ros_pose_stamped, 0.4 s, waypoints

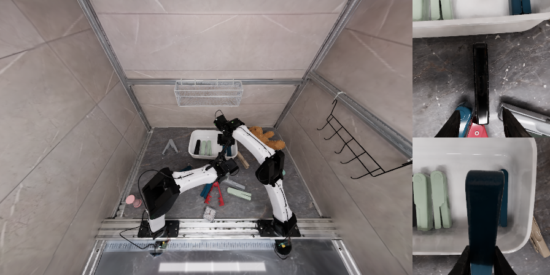R 443 -60 156, 32 -4 -95, -9 -100 1, 26. L 276 -13 87, 48 -5 -87, -12 -99 -1, 46. Camera -47 65 801, 64 0 -76, -1 -100 0
right_pose: {position: {x: 0.4425, y: -0.0601, z: 0.1563}, orientation: {x: 0.985, y: -0.042, z: 0.165, w: 0.014}}
right_gripper: {position: 0.0264}
left_pose: {position: {x: 0.2763, y: -0.0126, z: 0.0872}, orientation: {x: 0.966, y: -0.061, z: 0.251, w: 0.010}}
left_gripper: {position: 0.0461}

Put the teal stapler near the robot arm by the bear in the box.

right_pose: {position: {x: 0.4591, y: -0.0585, z: 0.1133}, orientation: {x: 0.990, y: -0.033, z: 0.136, w: 0.009}}
right_gripper: {position: 0.0000}
left_pose: {position: {x: 0.2969, y: -0.0164, z: 0.0572}, orientation: {x: 0.966, y: -0.059, z: 0.252, w: 0.010}}
left_gripper: {position: 0.0465}
